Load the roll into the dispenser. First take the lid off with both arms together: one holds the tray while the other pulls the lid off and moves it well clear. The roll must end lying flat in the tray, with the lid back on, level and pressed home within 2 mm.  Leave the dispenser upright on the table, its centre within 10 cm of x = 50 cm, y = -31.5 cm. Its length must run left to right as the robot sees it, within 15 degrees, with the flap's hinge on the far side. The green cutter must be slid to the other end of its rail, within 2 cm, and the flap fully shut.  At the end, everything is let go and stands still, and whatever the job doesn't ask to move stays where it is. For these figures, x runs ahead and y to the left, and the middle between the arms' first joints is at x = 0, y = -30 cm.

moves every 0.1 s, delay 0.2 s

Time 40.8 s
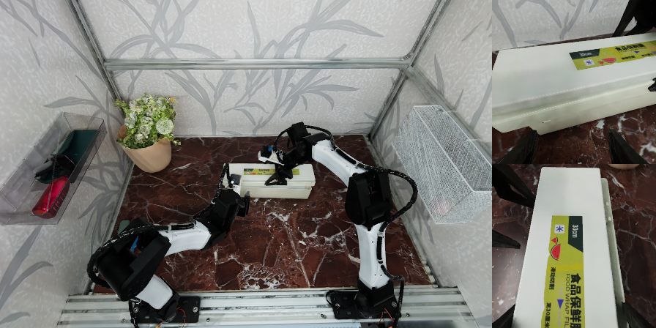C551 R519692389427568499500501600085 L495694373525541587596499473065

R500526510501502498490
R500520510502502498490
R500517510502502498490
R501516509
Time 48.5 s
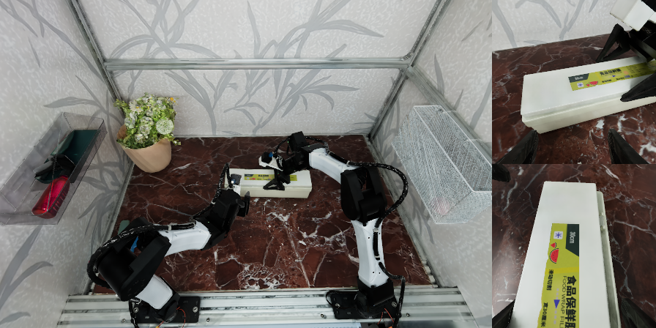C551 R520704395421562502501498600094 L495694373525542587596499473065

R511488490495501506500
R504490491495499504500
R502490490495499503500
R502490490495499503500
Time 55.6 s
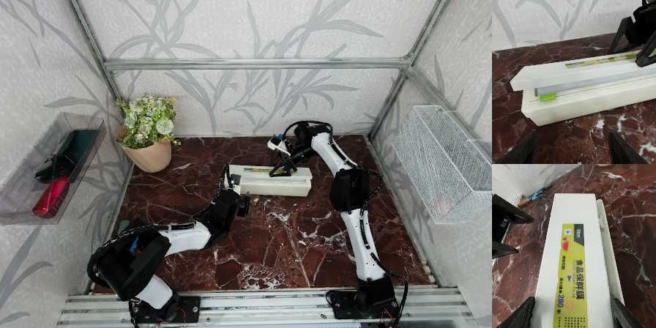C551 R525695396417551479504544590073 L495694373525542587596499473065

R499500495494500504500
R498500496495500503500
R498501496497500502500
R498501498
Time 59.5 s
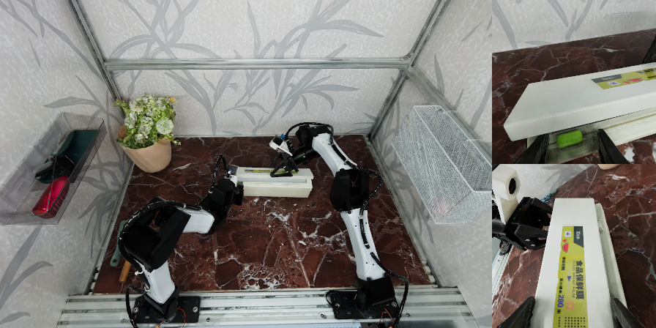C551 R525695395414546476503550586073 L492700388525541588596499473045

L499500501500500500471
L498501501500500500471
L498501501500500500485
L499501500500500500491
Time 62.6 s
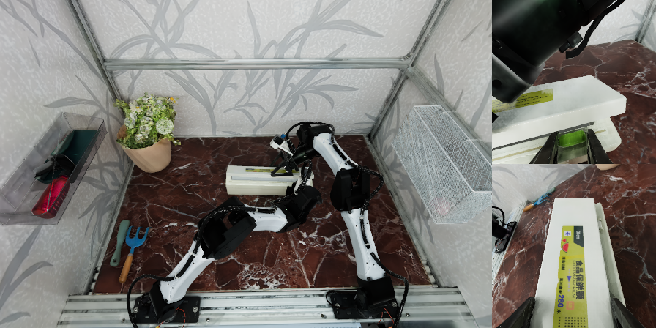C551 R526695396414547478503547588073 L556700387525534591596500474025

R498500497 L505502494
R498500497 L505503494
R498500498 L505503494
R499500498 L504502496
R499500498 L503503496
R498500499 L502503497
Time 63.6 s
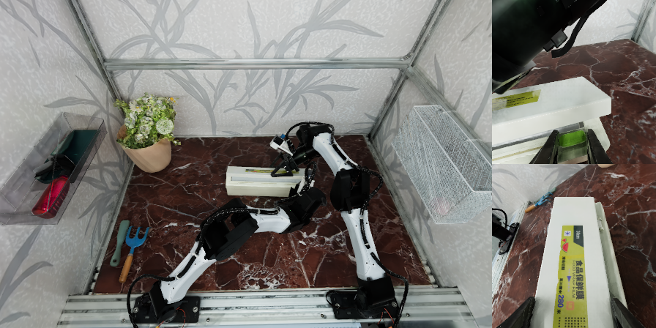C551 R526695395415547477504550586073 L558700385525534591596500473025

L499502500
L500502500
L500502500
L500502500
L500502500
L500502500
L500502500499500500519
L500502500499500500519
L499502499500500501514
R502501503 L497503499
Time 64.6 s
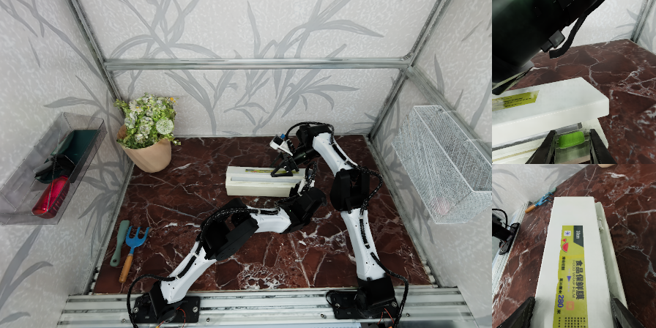C551 R525695395415547476504551586073 L558700385526534590596499473036

R504501504 L497503499
R504501504 L497502500
R504501504 L494499497
R504501504 L492496495
R504501504 L487494485
R504501504 L481492475
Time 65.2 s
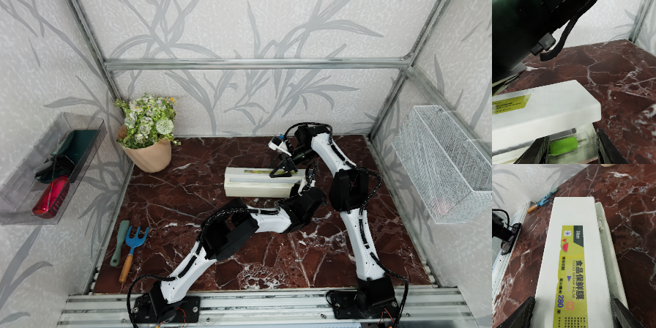C551 R525695394415546475503551586073 L559700385527533590596498472043

R503501503504501500500 L474489466
R503502503507500500500 L473485462
R503503503512500499500 L466480462
R503503503515500497500 L461467465502498496500
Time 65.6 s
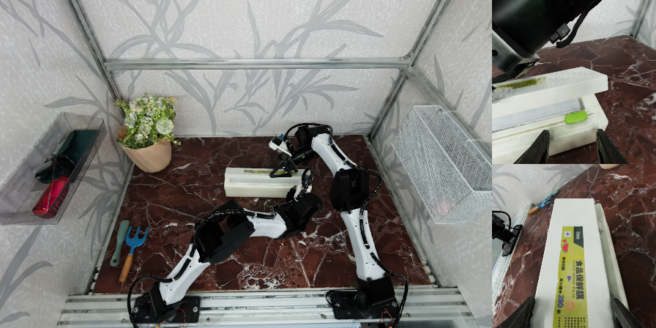C551 R524695394414544476502551586073 L552703376526537589596503471043

R503505504520500497500 L471458480504497492500
R503506506522501496500 L487457493505496490500
R503506507524501495500 L498464501505497491500
R502507508525501494500 L499474501504497493500
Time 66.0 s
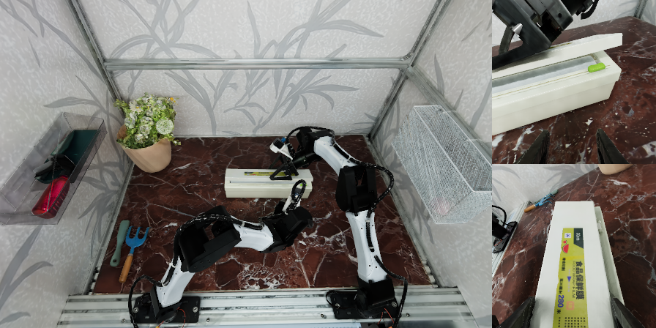C551 R525696393413545482501539592073 L542701367525539588596505471043

R502506509524502494500 L500475501504498494500
R502506510524502494500 L500475501504498494500
R502505510522502495500 L500476500504498494500
R502505510520503495500 L501480500503499494500
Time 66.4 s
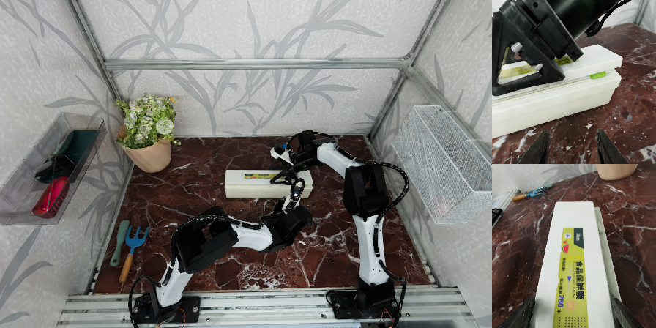C551 R525698392413548489501523597073 L542700367524539589596504472043

R502504509516503495500 L501488500502499496500
R502504509513503495500 L500498500
R502502510509503495500 L499503500
R502502510507503495500 L500504500
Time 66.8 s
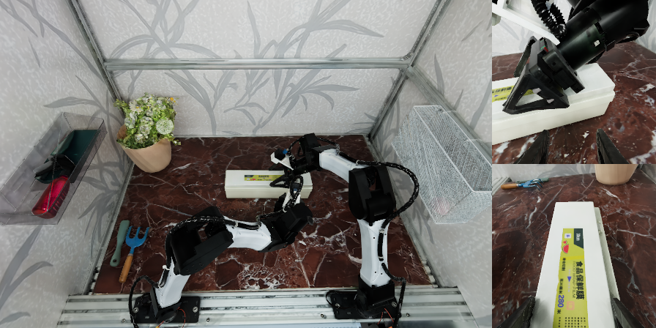C551 R525700391413549497501508600073 L542693367525534591596499474043

R502501509505503495500 L500504500
R503502508504503495500 L500504500
R503501508504503495500 L500504500
R503501508504503495500 L500504500
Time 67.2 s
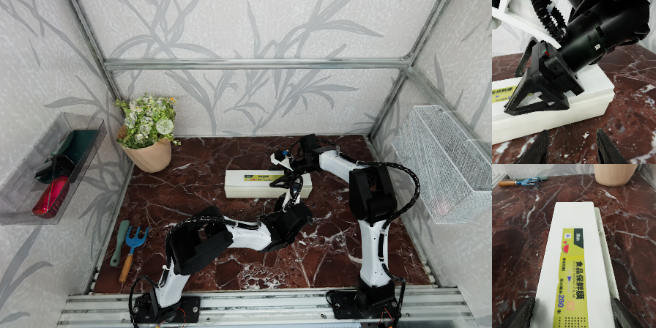C551 R525700391413549498501506600073 L542693367525534591596499474043

R503501508504503495500 L500504500
R504501507503503495500 L500503500
R504500506502503496500 L500503500
R504500505501502497500 L500503500
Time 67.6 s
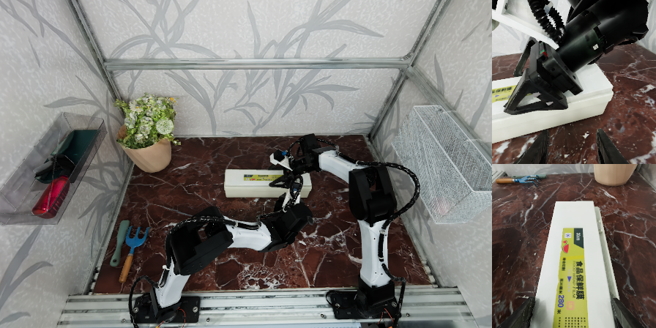C551 R524700392413550499501504600073 L542693367525534591596499474043

R504501505501502497500 L500503500
R504500505501502498500 L500503500
R504500505 L500503500
R503500504 L500503500
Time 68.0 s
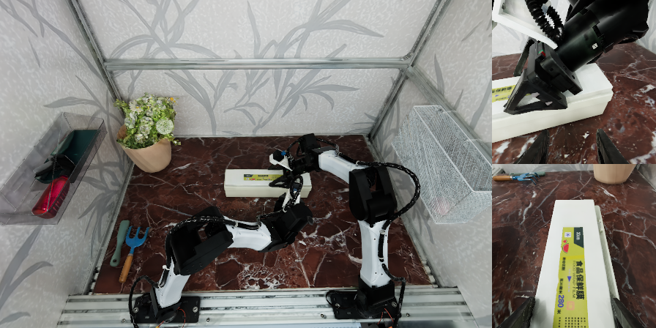C551 R524700392414551500501503600073 L542693367525534591596499474043

R502500503 L500503500
R501500502 L500503500
R501500502 L500503500
R501500502 L500503500
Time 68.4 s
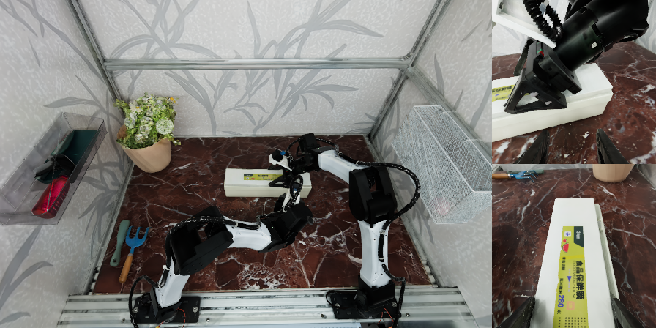C551 R524700392415553501502502600073 L542693367525534591596499474043

L500503500
L500503500
L500503500
hold
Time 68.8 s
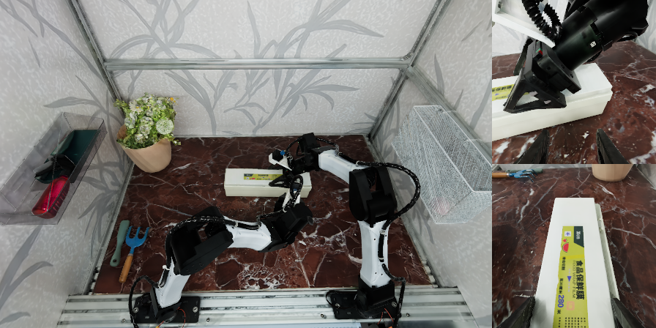C551 R524700393415553501503502600073 L542693367525534591596499473043

hold
hold
hold
hold
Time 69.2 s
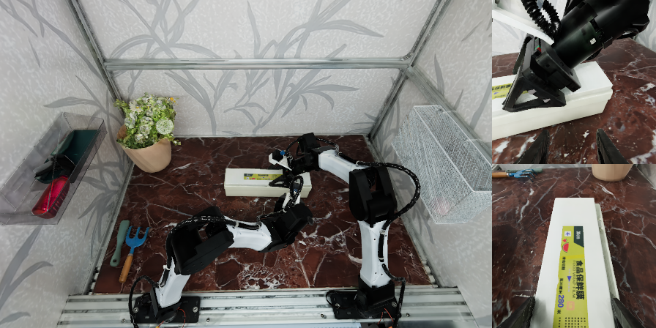C551 R524700393415553501503502600073 L542694367525534590596500473043

R500500500500500500522
R500500500500500500522
R497496497499499503513
R493492493498497505500
R490478493499496506500
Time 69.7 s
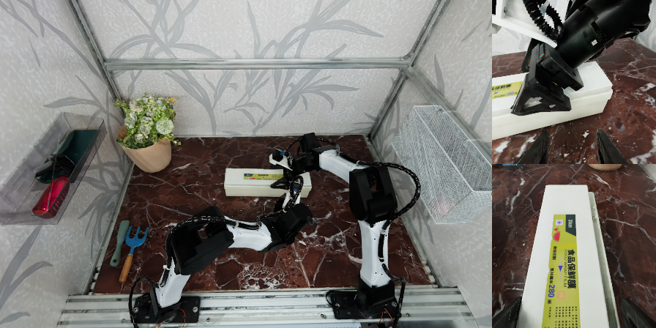C551 R527703395419558505507501600094 L542694367525534590596500473043

R490465495499496506500
R490451494499496507500
R489442493500495507500
R490439489500495507500
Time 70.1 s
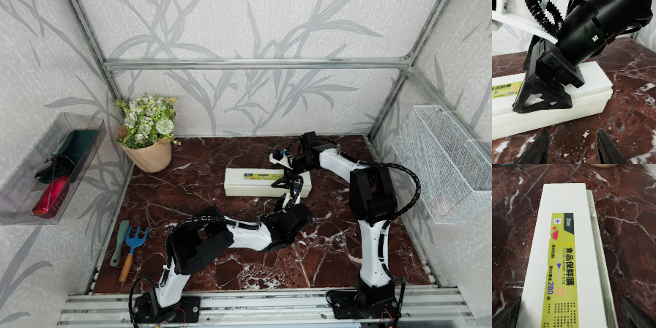C551 R527701395419559505507502600094 L542694367525534590596500473043

R490435488500495508500
R491447485500495508500
R491459484500495508500
R491468483500495507500
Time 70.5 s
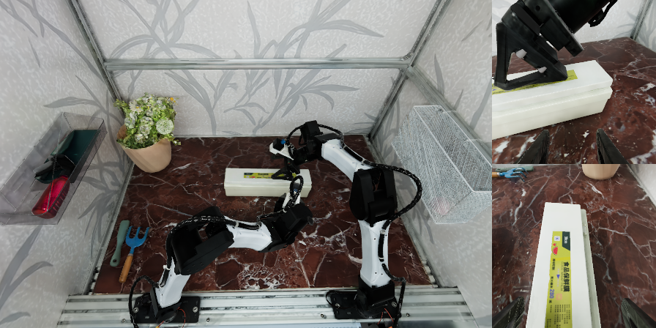C551 R527690397420559505507502600094 L542694367525534590596500473043

R491470485500495508500
R490469487502495508500
R490468488503495508500
R490469490503495508500
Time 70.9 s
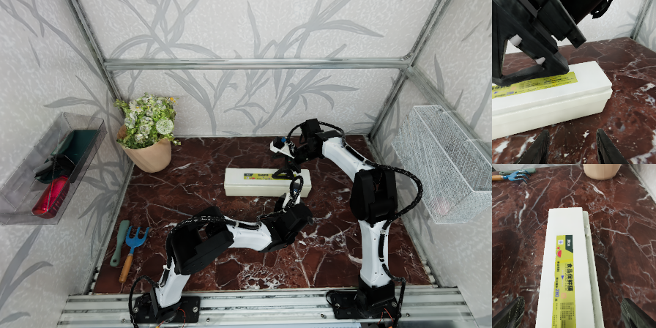C551 R527689396420560503507504600094 L542694367525534590596500473043

R491474492502496508500
R493484494501497507500
R495496495499498504500
R496502497499498502500
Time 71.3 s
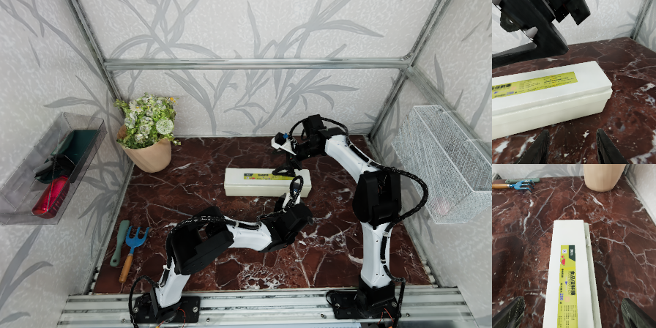C551 R526680394417555504505501600094 L542694367525534590596500473043

R498505498
R498506499
R499507499
R499507500
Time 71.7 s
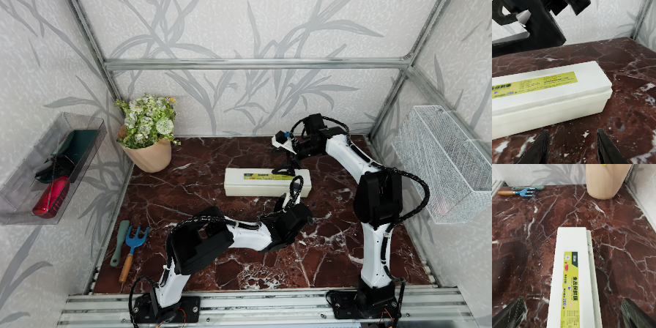C551 R525679394415553503504501600094 L542694367525534590596500473043

R500507500
R500506500
R501506501
R501505501
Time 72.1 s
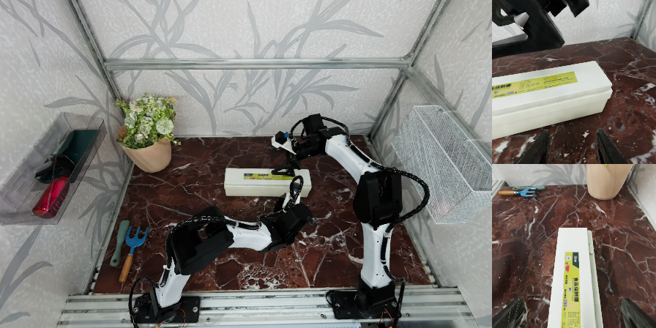C551 R525679394415553502503501600094 L542694367525534590596500473043

R500503501
R500503501
R500504501
R500503501
R500503501
R500503501
R500503501
hold
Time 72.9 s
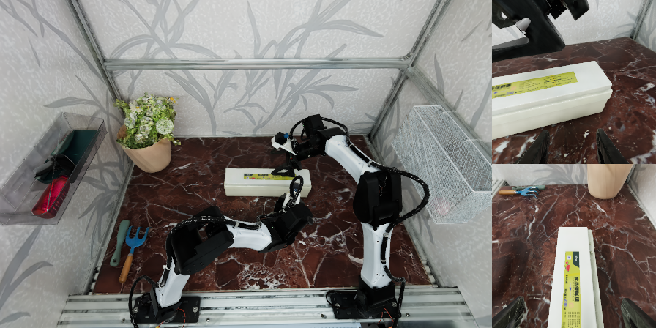C551 R525680393415553502503502600094 L542694367525534590596500473043

hold
hold
hold
hold
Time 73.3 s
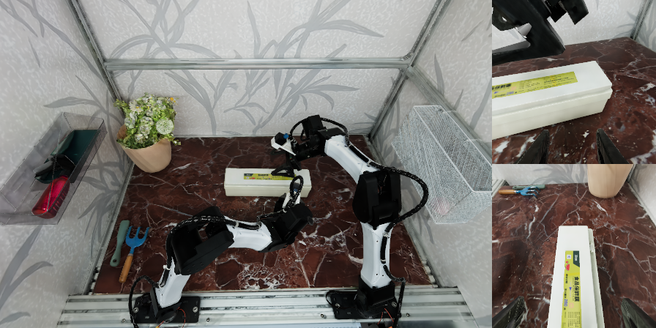C551 R525681394416554502503502600094 L542694367525534590596500473043

hold
hold
hold
hold
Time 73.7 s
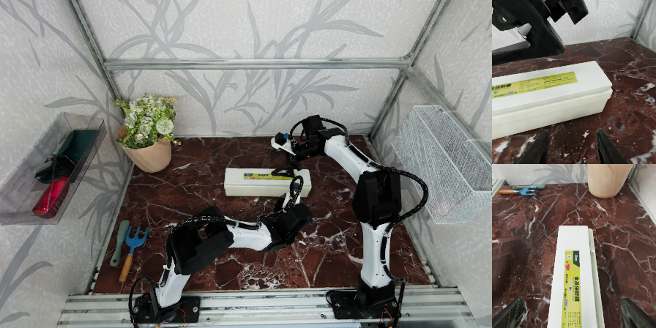C551 R525681394416554502503502600094 L542694367525534590596500473043

hold
hold
hold
hold
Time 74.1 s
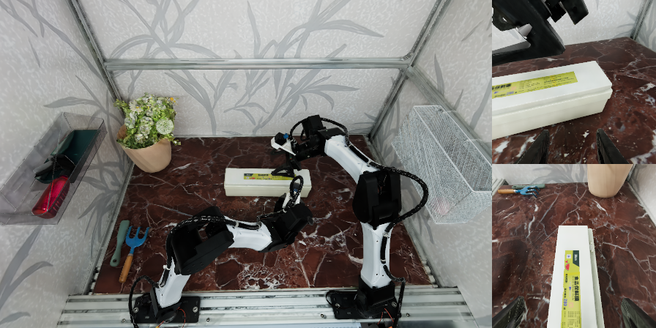C551 R525681394416554502503502600094 L542694367525534590596500473043

hold
hold
hold
hold
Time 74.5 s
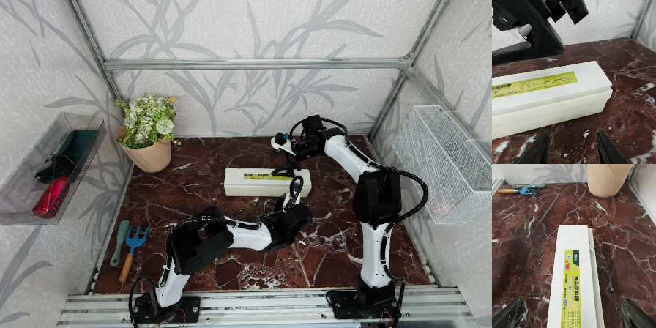C551 R525681394416554502503502600094 L542694367525534590596500473043

done
